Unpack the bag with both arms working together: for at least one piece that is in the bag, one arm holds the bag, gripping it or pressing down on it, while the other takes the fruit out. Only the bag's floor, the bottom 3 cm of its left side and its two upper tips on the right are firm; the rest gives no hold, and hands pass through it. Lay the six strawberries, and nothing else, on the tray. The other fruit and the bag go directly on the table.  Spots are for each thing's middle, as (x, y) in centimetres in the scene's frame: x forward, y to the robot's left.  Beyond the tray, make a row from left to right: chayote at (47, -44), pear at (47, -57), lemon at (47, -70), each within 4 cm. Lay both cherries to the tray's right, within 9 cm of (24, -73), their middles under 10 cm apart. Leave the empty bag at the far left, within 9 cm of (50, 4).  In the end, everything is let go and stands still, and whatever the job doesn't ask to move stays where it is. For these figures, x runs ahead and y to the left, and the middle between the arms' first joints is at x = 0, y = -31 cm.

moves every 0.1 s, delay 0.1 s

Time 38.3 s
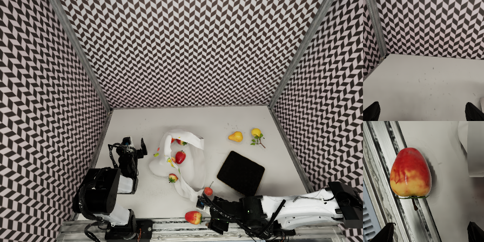C550 R525705287455588515532500595078 L432685371487510599599500514092

R473485505504505511500
R472484505504504511500
R472483505504504511500
R473483506504504511500
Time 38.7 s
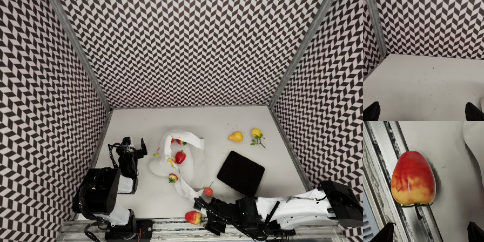C550 R522708286455588515533500595078 L432685371487510599599500514092

R476481506504504511500
R478480506504504511500
R480480506504504511500
R480481507504504511500
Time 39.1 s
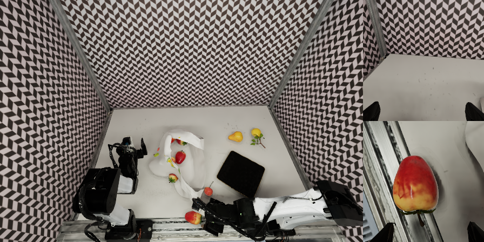C550 R521708286455588516533500594078 L432685371487510599599500514092

R481481507504504510500
R482482507504504510500
R484483505503503509500
R489488504502502506500
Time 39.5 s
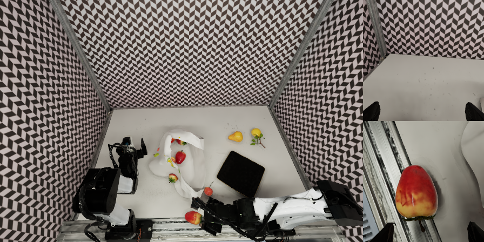C550 R518706287452586518534500594078 L432685371487510599599500514092

R495493502501501504500
R498496501
hold
hold
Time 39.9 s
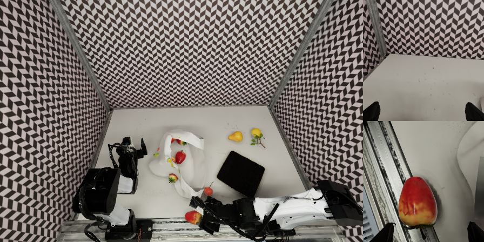C550 R515704288447583520536500593078 L432685371487510599599500514092

hold
R502501499
R502502499
R502502499
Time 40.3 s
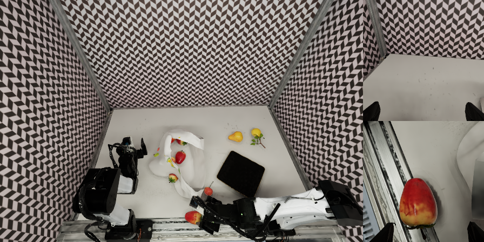C550 R515703288447582520536500593078 L432685371487510599599500514092

R502502499
R502502499
R502502499
R502502499
R494514498501500496500
R486526496503501494500
R482533497502501493500
R479528500500500495500
R478514505
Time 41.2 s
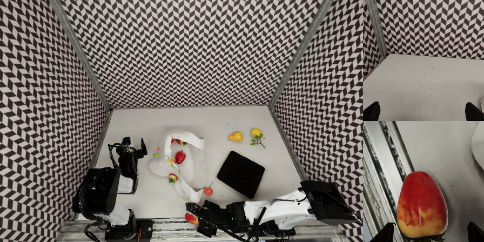C550 R515711286454586520535496594078 L432685371487510599599500514092

R479509505499501503500
R484507504499500504500
R488507503
R491504502
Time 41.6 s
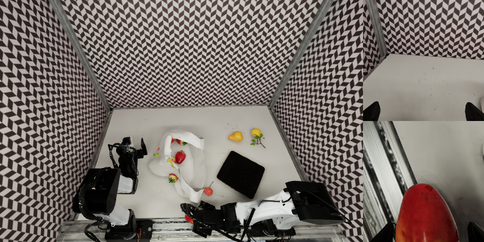C550 R510716286454587520535497594078 L432685371487510599599500514092

R495504502
R497504502
R498505502
R499506502
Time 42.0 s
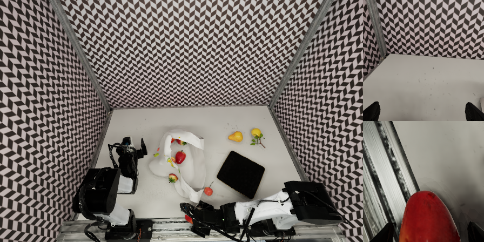C550 R509716286452585520535498593078 L432685371487510599599500514092

R499506502
R499504501500500498460
R499502500500500499460
R499500500500500500460
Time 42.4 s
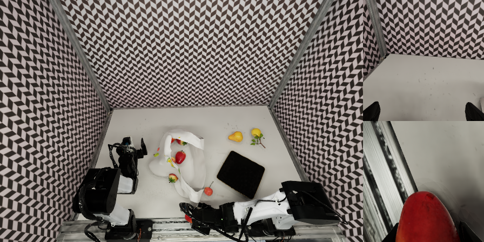C550 R509717287453586520535497594056 L432685371487510599599500514092

R498499500500500500460
R498499500500500500460
R499499500500500500460
R501495500
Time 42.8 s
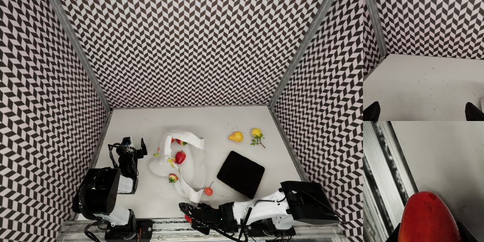C550 R508717287453586520535497594053 L432685371487510599599500514092

R503491500
R516484503
R528475506
R525479506
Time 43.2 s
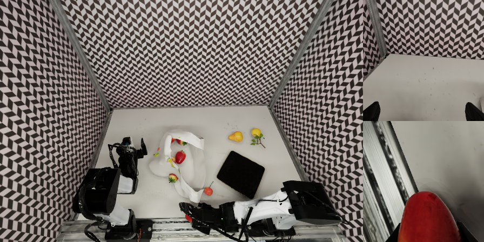C550 R509716287454587520535497594053 L432685371487510599599500514092

R522493503
R517508499500500494490
R515512499500500494490
R513510499500500495490
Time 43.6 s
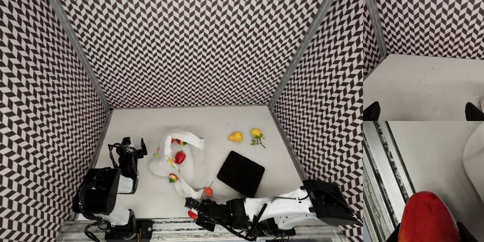C550 R512709289450584520536499593053 L432685371487510599599500514092

R511509499500500496490
R509507499500500497490
R505503500
hold
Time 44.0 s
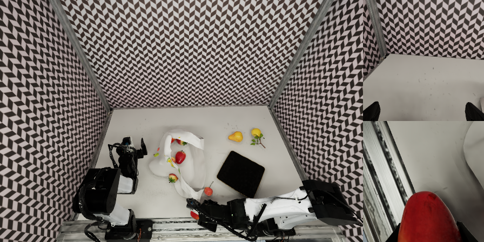C550 R515711289453586520536497593053 L432685371487510599599500514092

hold
R499498500
R499498500
hold
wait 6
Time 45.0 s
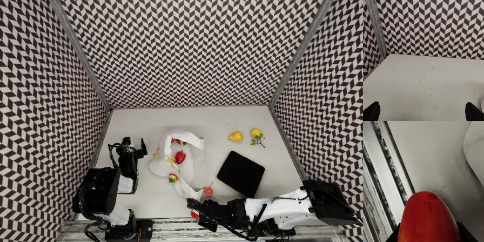C550 R515711289454586520536497593053 L432685371487510599599500514092

R513496506500502500490
R526492511501503500490
R537492518501504500490
R541494521501504498490
R542499521501503496490
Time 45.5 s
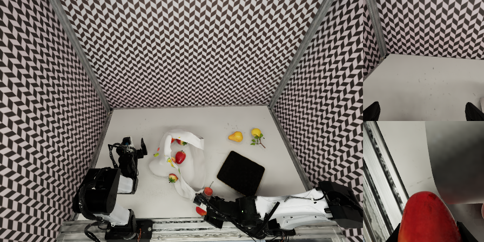C550 R522708293451584524540498592053 L432685371487510599599500514092

R541502520500502495490
R540504520499501495490
R539504520499501496490
R536504521498500496490
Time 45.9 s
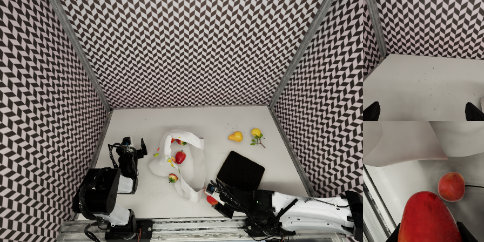C550 R535706303454584530548495587053 L432685371487510599599500514092

R533504521498498496490
R530504521497497496490
R527505521497496497490
R524504522497495498490
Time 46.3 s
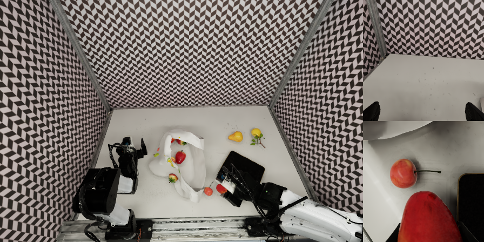C550 R547706314459585534556493583053 L432685371487510599599500514092

R521502524497495500490
R517500527498494501490
R513498531498493502490
R509493536501493504490
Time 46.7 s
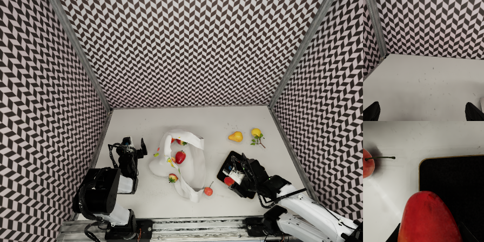C550 R558709323465588533560495580053 L432685371487510599599500514092

R507493540502494505490
R505494541504494505490
R504497538504494505490
R501497532504494505490
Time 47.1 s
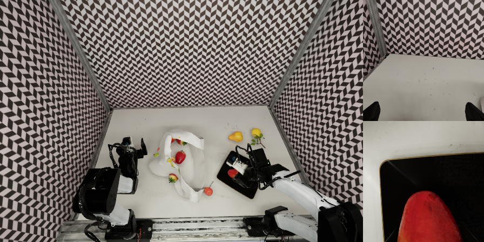C550 R564710334465589530561497579053 L432685371487510599599500514092

R499499526504495505490
R497501522504495504490
R496503519503496504490
R496503517502497504490
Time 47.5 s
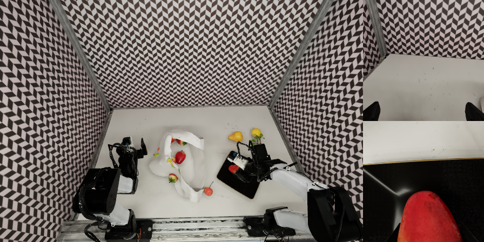C550 R566713340464588530560497580053 L432685371487510599599500514092

R496501516503497504490
R496500516503498504490
R495499514503498504490
R495501511502498504490
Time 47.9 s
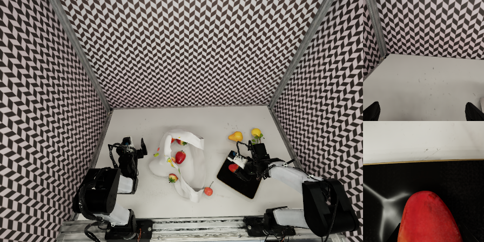C550 R567715342464588531559496580053 L432685371487510599599500514092

R495502510502498505490
R494503508501498505490
R494502506500498504514
R494501503500498504510
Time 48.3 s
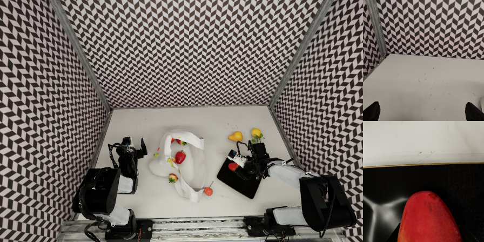C550 R567716344464587532559495580053 L432685371487510599599500514092

R494500502500498504509
R494500502500498504500
R494500501499498504500
R494501500499498504500
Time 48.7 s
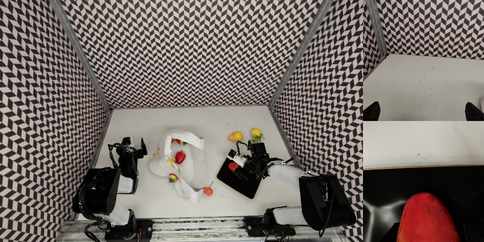C550 R567716345463587533559494580063 L432685371487510599599500514092

R495501500499498503500
R497500501
R498499502
R499498502
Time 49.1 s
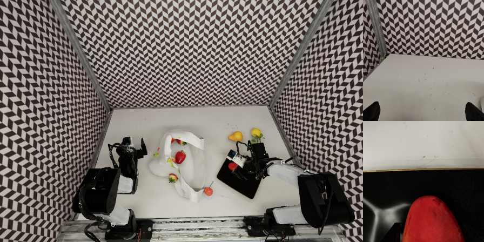C550 R566717344461586531558497581063 L432685371487510599599500514092

R500498502
R500498502
R501498502
R501499502
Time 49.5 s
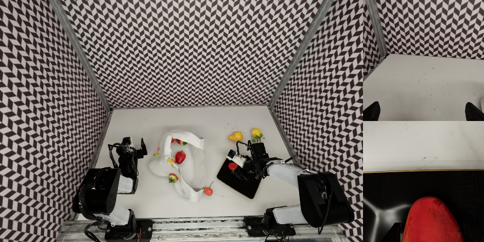C550 R565716345460586531558497582063 L432685371487510599599500514092

hold
hold
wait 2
R501486496
R502472492
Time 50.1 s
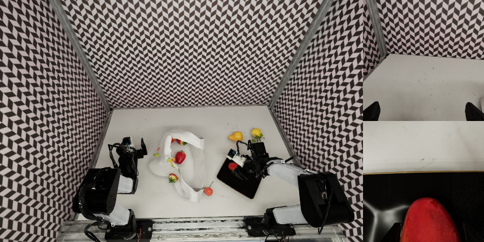C550 R566716345460586532558497582062 L432685371487510599599500514092

R493454488502505502508
R484443485505509503508
R470447483503514505511
R461454485501518506507
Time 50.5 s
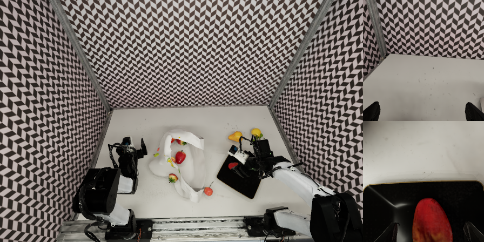C550 R562701344458582539559492580071 L432685371487510599599500514092

R457464492499524507500
R457468499499529508500
R462473506499531508500
R467477512499531507500
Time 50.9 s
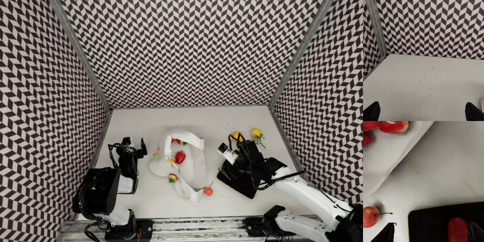C550 R546689339456579543566495575076 L432685371487510599599500514092

R471481515499530507500
R471483515498529507500
R469482514498529508500
R467484514495529507500
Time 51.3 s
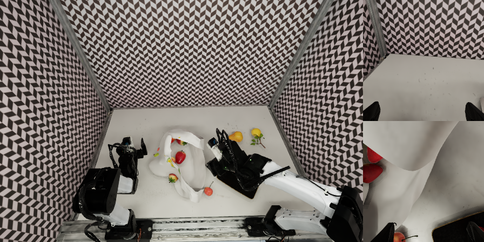C550 R530683340462578549581503558076 L432685371487510599599500514092

R467487513494528506500
R468491514491528505500
R469494512490528504500
R470498512488528503500
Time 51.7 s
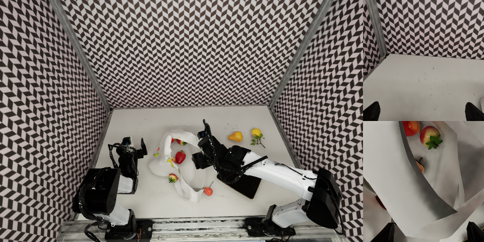C550 R515679344468580550591512539076 L432685371487510599599500514092

R470501510486528502500
R471506511485528500500
R473509510484527499500
R476516510483526497500
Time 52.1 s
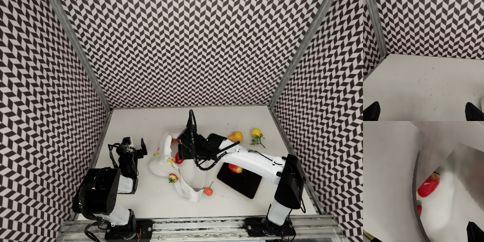C550 R501678350475586545597520515076 L432685371487510599599500514092

R479522510482525496500
R486530510482523496500
R493537511482522495500
R505540509483519494500
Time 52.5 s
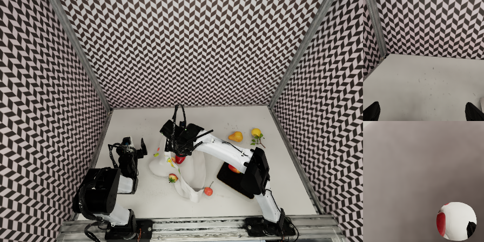C550 R489682355481591536597522494076 L432685371487510599599500514092

R512536510486517494500
R516531506488514494500
R512519502492510495500
R509516501496507496500
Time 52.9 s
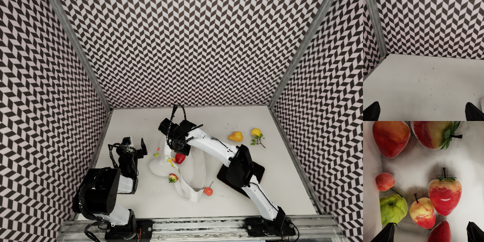C550 R489694360490597523595516474076 L432685371487510599599500514092

R509515500498505497500
R509517502499504496500
R510517503499503496500
R508512505500503498500
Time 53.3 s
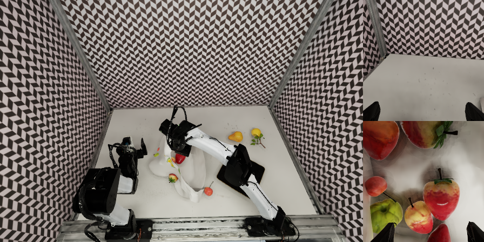C550 R490697360491598520595514471076 L432685371487510599599500514092

R508515505500503497500
R508515504500502497500
R507513504501502497500
R507512502500502497500
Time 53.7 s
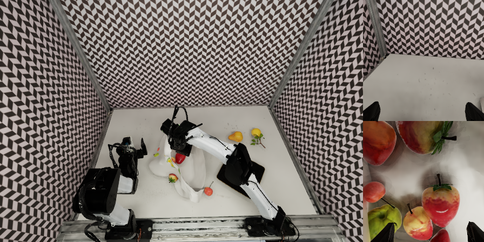C550 R491699362491598520594515470076 L432685371487510599599500514092

R506509501500502497500
R506506501501502497500
R506506501501502497500
R506506500501502496500
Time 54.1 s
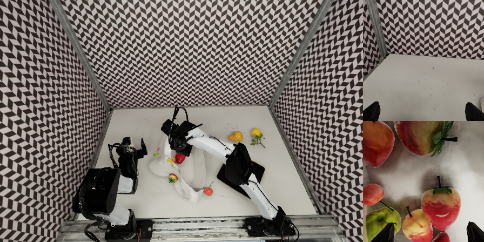C550 R491701362491598520594515470076 L432685371487510599599500514092

R507506500500502496500
R507505500501501496500
R507505500501501496500
R505504500501501497500
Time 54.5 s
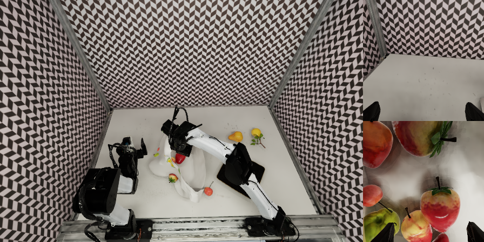C550 R491702362492598520594514469076 L432685371487510599599500514092

R502499501
R500498501
hold
hold
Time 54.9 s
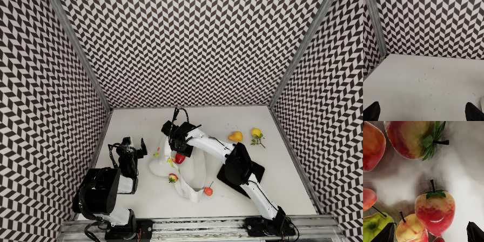C550 R493702362494598521594512469076 L432685371487510599599500514092

hold
hold
R503513500500497499500
R506527500500494498500
R506530501501492498500
